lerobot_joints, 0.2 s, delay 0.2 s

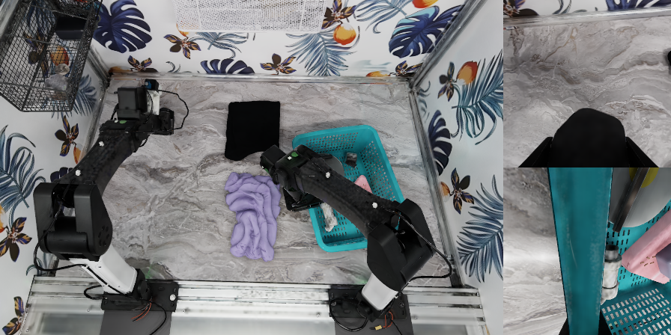R joints 41 106 82 -78 17 32, 251 -152 89, 2 -36 -93, 18 -92 35, 13. L joints -1 105 77 -19 3 3, 496 290 121, 66 -6 -75, -9 -100 1, 59. Camera 1 -1 871, 41 2 -91, 3 -100 -1
{"right_j1.pos": 40.8, "right_j2.pos": 106.1, "right_j3.pos": 81.5, "right_j4.pos": -78.1, "right_j5.pos": 17.0, "right_j6.pos": 31.8, "right_grip.pos": 14, "left_j1.pos": -1.2, "left_j2.pos": 105.4, "left_j3.pos": 76.8, "left_j4.pos": -19.3, "left_j5.pos": 3.5, "left_j6.pos": 2.9, "left_grip.pos": 63}

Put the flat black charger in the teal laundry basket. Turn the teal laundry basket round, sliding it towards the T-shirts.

{"right_j1.pos": 41.6, "right_j2.pos": 110.2, "right_j3.pos": 87.7, "right_j4.pos": -79.7, "right_j5.pos": 13.6, "right_j6.pos": 45.6, "right_grip.pos": 46, "left_j1.pos": -6.1, "left_j2.pos": 97.6, "left_j3.pos": 73.5, "left_j4.pos": -21.9, "left_j5.pos": 4.6, "left_j6.pos": 4.3, "left_grip.pos": 20}
